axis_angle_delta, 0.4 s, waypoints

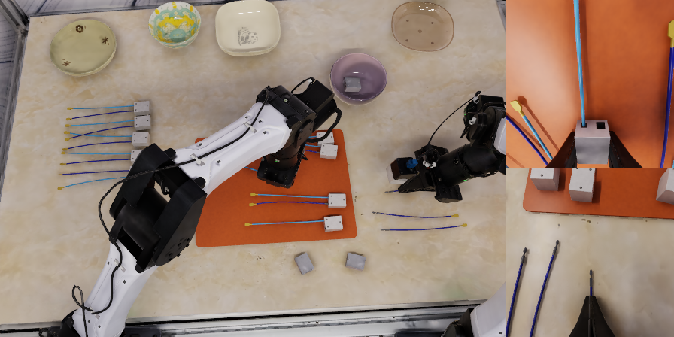R 298 -252 14, -7 58 -81, 99 12 0, 1. L 327 -9 15, -1 1 -100, 94 -33 -1, 24. Camera 6 12 853, 37 4 -93, 1 -100 -4

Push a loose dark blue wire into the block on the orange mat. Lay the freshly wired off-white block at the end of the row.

right position: -0.1 -0.1 -0.6; rotation: -0.73 0.42 0.54 1.3; gripper: 0.0
left position: 0.0 0.0 1.6; rotation: -0.43 0.90 0.02 0.2; gripper: 0.0
